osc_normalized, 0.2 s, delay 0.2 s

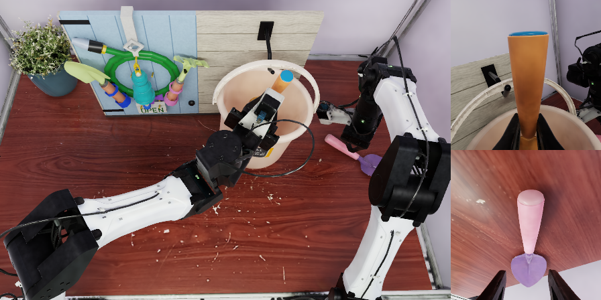R 406 -406 76, -9 -16 -98, 84 -54 1, 43. L 381 -136 306, 84 -53 10, -50 -84 -20, 18. Camera -7 -7 861, 44 -6 -90, -2 -100 5

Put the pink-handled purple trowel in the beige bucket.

[0.000, 0.000, 0.000, 0.000, 0.000, 0.000, 0.00, 0.000, 0.000, 0.000, 0.000, 0.000, 0.000, 1.00]
